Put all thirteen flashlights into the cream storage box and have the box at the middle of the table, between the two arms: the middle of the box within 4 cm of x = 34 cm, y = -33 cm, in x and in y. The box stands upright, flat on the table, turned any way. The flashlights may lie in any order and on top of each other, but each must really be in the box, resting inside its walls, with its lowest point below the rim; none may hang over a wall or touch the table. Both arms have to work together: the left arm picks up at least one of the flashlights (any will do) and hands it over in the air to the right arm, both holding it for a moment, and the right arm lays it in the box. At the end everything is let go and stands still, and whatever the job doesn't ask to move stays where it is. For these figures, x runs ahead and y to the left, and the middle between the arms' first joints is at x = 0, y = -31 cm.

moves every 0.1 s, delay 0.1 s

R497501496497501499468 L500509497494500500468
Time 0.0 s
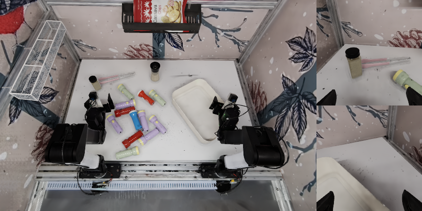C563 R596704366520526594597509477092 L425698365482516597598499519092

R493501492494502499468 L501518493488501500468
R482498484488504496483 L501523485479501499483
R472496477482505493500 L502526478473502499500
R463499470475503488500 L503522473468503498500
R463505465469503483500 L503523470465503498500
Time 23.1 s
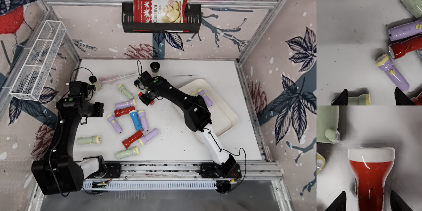C563 R486727376475595520563500577060 L425695339499595532600501501061

hold
hold
hold
hold
R501500501500500500460
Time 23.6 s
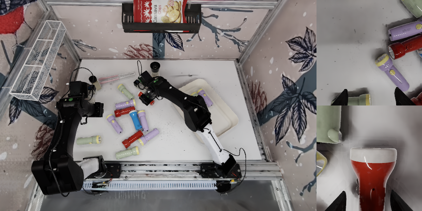C563 R486727376474595520563501578060 L425695339499595532600501501061

R501500501500500500460
R501500501500500500474
R500500501500500500483
R500500500500500500483
R500500500500500500483
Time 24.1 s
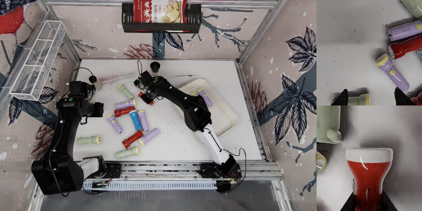C563 R486727376474595520563501578033 L425695339499595532600501501061

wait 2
R500491500
R501482499
R504457499502500502490
R507435498504500504490
R524422493506502506490
R539417491507504508490
R561442484505506506490
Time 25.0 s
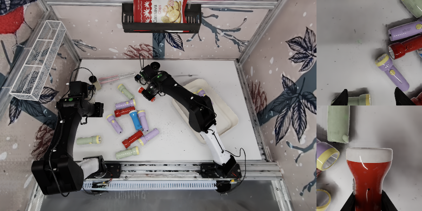C563 R490710374472593523563501577033 L425695339499595532600501501061

R571470484504507504490
R577501480500507501490
R577515478498506499490
R576516477498506499490
R576512476499505500490
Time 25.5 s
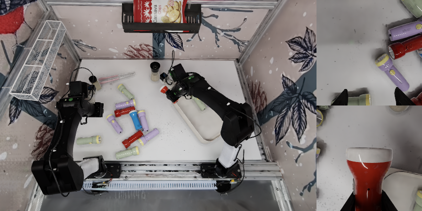C563 R523700365473593526572502569033 L425695339499595532600501501061

R575508476500505501490
R575508475499504501490
R575510474498504500490
R575513473498503500490
R575516473498503499490
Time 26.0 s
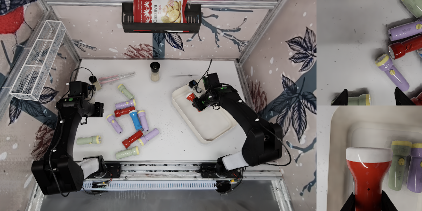C563 R558702355477593528581502558033 L425695339499595532600501501061

R574518473498502499490
R568527479500500498490
R563536484502499498490
R538545492502496498490
R517548500503494498490
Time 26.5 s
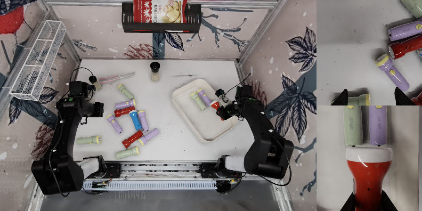C563 R591710346484594531588500548033 L425695339499595532600501501061

R498543502501493500490
R494536497498495502490
R494522496497497502490
R493514495497498503490
R493511495496499503514
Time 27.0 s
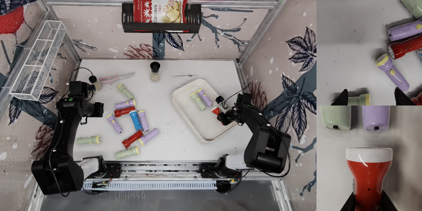C563 R594722345484594530586498551033 L425695339499595532600501501061

R493511494496499503512
R493511493496499503510
R493511493496499503500
R493511492495499503500
R493512492495499503500
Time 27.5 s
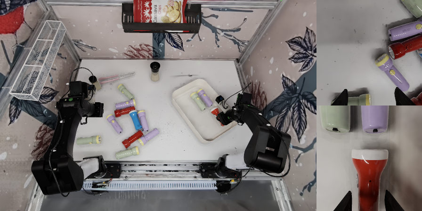C563 R594722346484594531586498551045 L425695339499595532600501501061

R494511492495499502500
R495508494496499502500
R497503497
R498501498
R499500498
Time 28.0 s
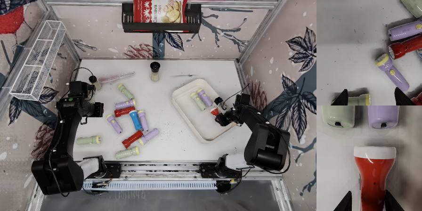C563 R593724344482594528586501552045 L425695339499595532600501501061

R499500498
R499500498
hold
hold
hold
hold
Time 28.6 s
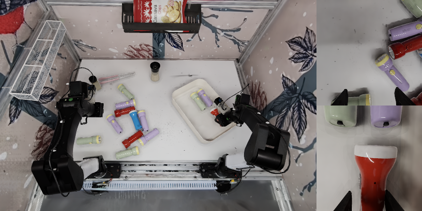C563 R592724343481594527585502552045 L425695339499595532600501501061

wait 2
R500491500
R500483498
R498459497499499500500
R497436497500499499500
R480428492500490496500
R462435479498481493500
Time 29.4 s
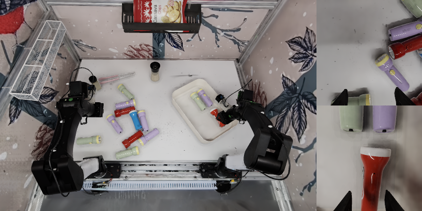C563 R591713344481595526584502554045 L425695339499595532600501501061

R442463471497472490500
R436484472499468487500
R432499475502466487500
R432504480505466488500
R431508480506467490500
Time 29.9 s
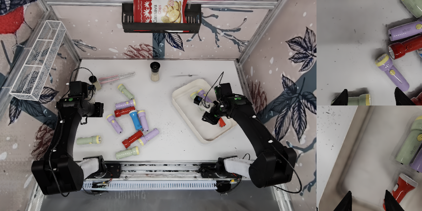C563 R562700335478596517550496586045 L425695339499595532600501501061

R430510483506468492500
R428512485506468493500
R426509488506468495500
R422503491508467498500
R419501491508465500500
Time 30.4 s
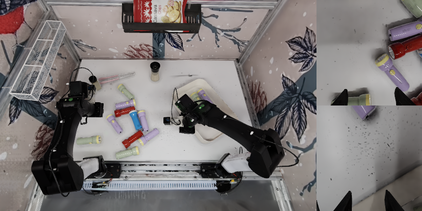C563 R531707321482598504499495600045 L425695339499595532600501501061

R422502490508465501500
R426504489507465501500
R437503492507470501500
R446501494506474502500
R462499499505481502500
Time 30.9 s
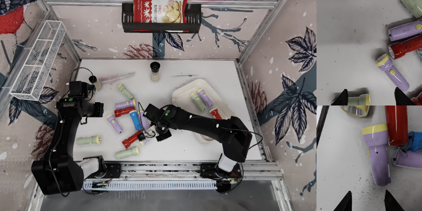C563 R501710313482598499454493588045 L425695339499595532600501501061

R474497502505487502500
R486497504504492502500
R493496504503496502500
R496496505503498501500
R496497505
